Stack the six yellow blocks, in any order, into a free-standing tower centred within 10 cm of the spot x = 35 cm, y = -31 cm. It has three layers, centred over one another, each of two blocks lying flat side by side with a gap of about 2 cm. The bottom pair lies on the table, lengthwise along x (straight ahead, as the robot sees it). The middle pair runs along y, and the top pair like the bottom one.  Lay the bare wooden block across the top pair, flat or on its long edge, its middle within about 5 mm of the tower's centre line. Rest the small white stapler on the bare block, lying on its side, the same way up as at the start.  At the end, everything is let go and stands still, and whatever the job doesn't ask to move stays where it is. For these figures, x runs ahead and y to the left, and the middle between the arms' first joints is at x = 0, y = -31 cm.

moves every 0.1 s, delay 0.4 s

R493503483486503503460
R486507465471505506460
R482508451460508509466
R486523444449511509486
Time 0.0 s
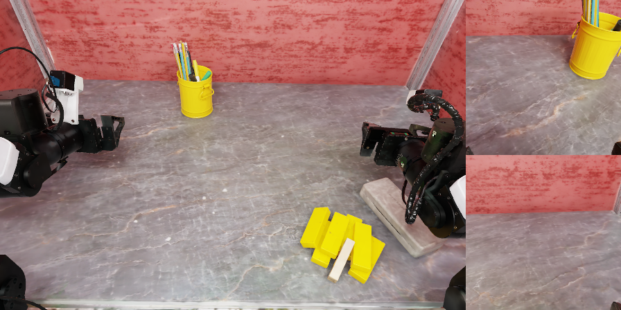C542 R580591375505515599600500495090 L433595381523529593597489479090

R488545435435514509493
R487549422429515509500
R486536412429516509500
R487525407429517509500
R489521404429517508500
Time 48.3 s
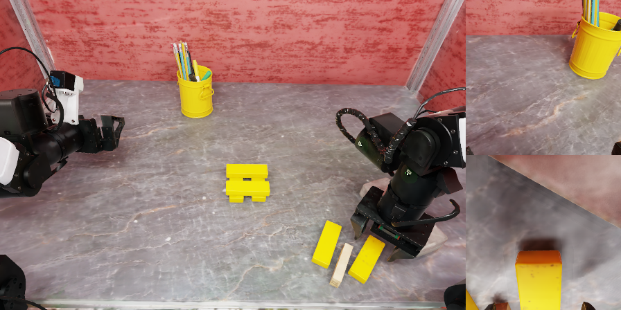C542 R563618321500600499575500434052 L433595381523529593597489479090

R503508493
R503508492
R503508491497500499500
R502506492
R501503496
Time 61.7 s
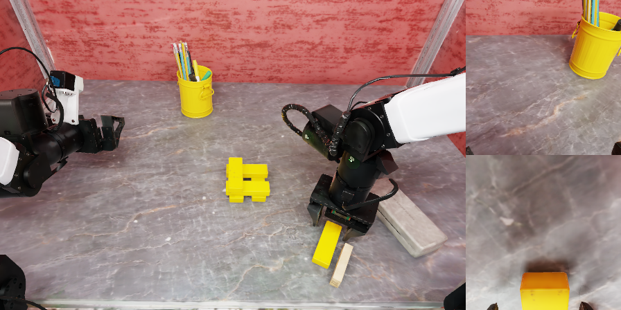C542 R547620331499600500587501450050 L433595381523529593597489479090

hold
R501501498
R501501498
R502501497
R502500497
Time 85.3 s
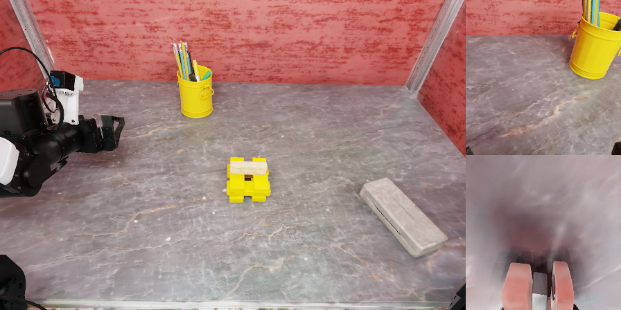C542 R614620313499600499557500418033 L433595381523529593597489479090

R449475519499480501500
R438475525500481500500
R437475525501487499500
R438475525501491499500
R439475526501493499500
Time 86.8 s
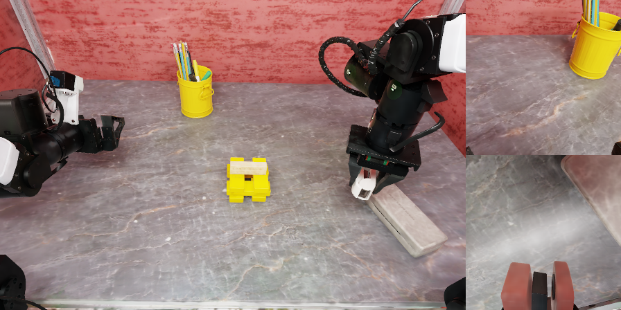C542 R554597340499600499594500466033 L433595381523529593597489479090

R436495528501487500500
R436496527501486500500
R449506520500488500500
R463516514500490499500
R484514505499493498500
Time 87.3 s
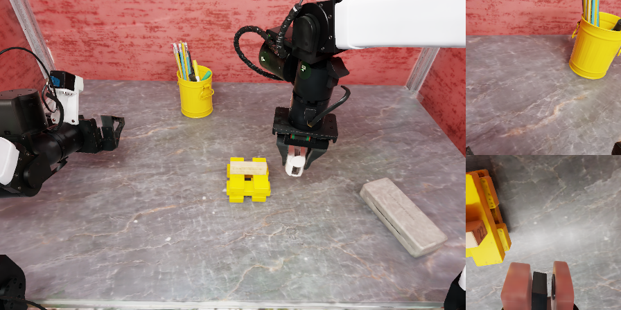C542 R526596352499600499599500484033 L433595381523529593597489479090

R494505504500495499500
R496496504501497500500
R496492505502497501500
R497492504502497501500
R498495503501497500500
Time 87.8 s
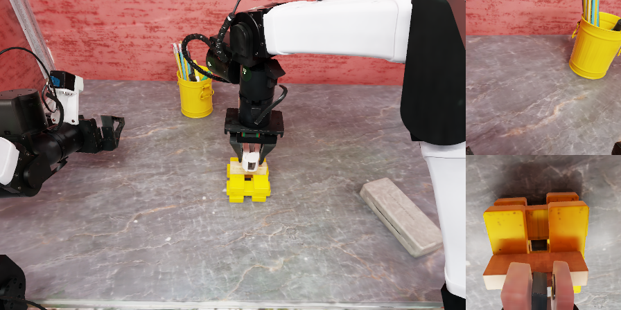C542 R509602359500600498600499495033 L433595381523529593597489479090

R499496502
R499497501
R501500500
R501502499
R501502500
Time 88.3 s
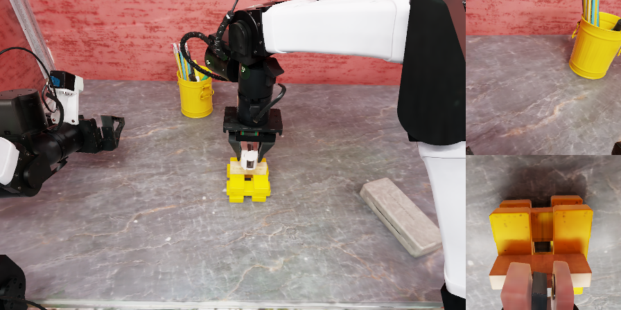C542 R508601359499600499600501497032 L433595381523529593597489479090

hold
hold
hold
hold
R501507499
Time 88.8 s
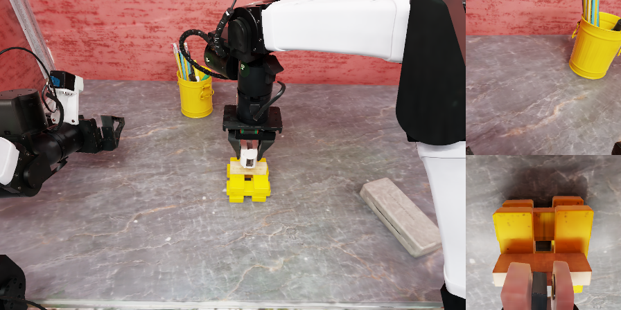C542 R508600360500600499600500498032 L433595381523529593597489479090

R501514498501501501500
R501514498
R501508499
R498500502
hold
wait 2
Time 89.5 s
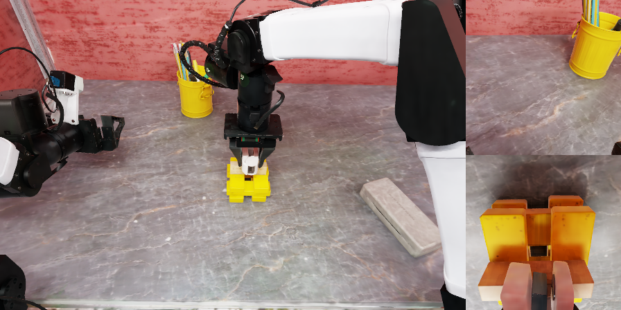C542 R509604359501600498600499499033 L433595381523529593597489479090

hold
hold
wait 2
R499499501500501500522
R499500501500500500522
R500499500500500500514
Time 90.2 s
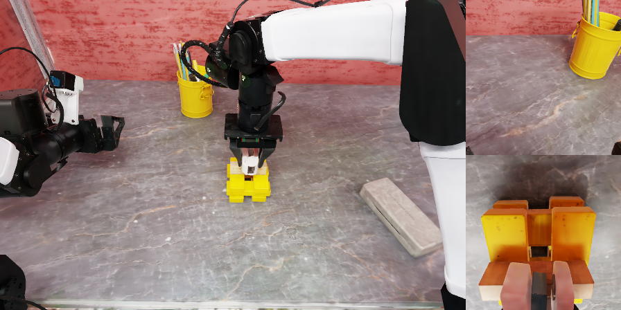C542 R509604359500600499600500498033 L433595381523529593597489479090

R502500498
R503499497
R503500497
R503489497
R503479497
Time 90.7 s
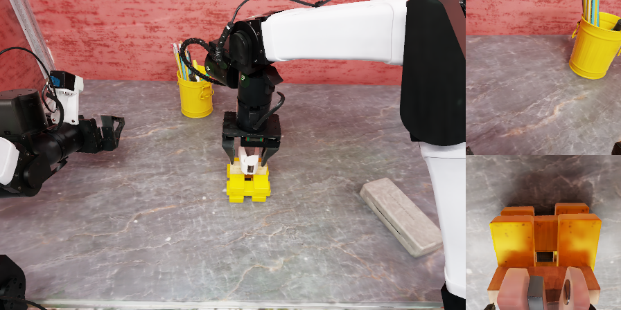C542 R508604360499600501600501498053 L433595381523529593597489479090

R501468499
R499460501
R501463498
R505471492
R510476479
R511475470
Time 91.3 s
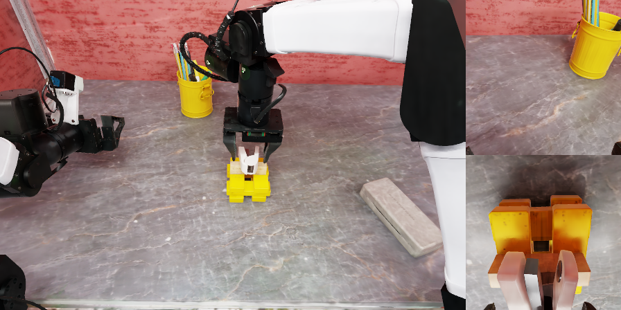C542 R508599359499600500600501498053 L433595381523529593597489479090

R508476475
R505481484
R502489496
R502497499
R502498499
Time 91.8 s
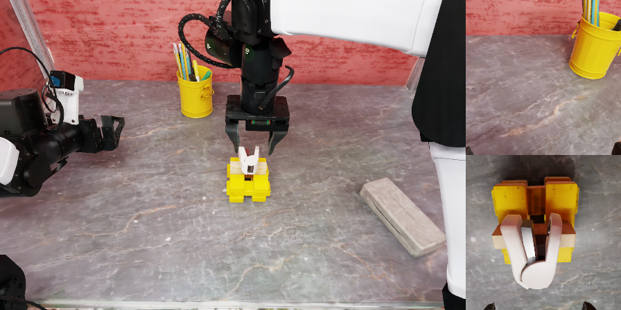C542 R510591354501600499600499498053 L433595381523529593597489479090

R502497499
R502497499
R502497499
R502497499
R501497500
R500497500
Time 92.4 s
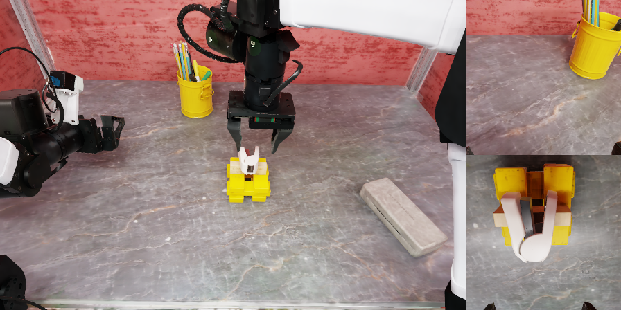C542 R510588352500600500600500498053 L433595381523529593597489479090

R500497501
hold
hold
hold
hold
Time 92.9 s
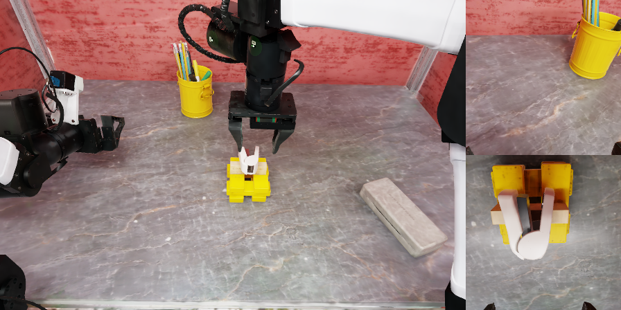C542 R511588351500600499600500498053 L433595381523529593597489479090

hold
hold
hold
hold
hold
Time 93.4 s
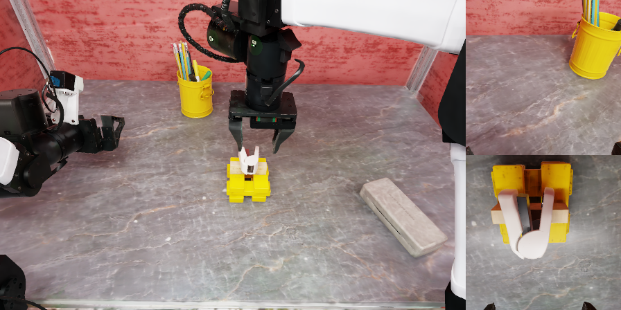C542 R511588351500600499600500498053 L433595381523529593597489479090

hold
hold
hold
hold
hold
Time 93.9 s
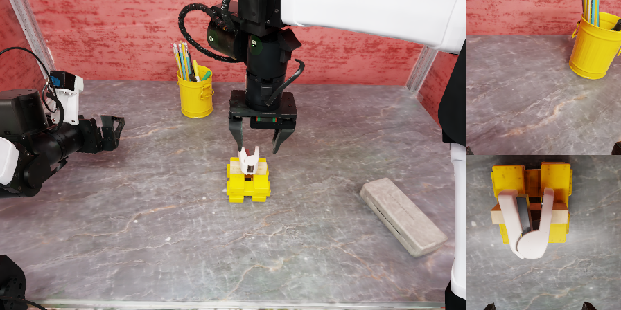C542 R511588351500600500600500498053 L433595381523529593597489479090

done
